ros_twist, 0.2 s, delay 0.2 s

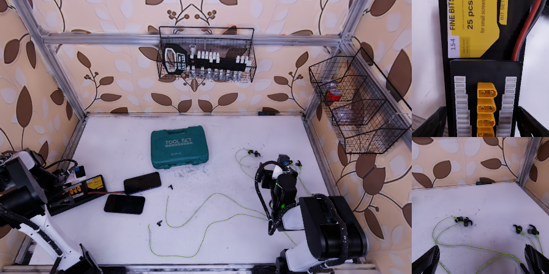R 358 -315 112, 96 -11 -26, -12 -99 -3, 93. L 289 472 42, 10 -23 -97, -89 -46 2, 78. Camera -145 -45 895, 64 -1 -77, -1 -100 1

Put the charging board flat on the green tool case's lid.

right_twist: {linear: {x: 0.000, y: 0.000, z: 0.000}, angular: {x: 0.00, y: 0.00, z: 0.00}}
right_gripper: {position: 0.093}
left_twist: {linear: {x: -0.003, y: -0.002, z: 0.001}, angular: {x: 0.01, y: 0.00, z: 0.02}}
left_gripper: {position: 0.045}
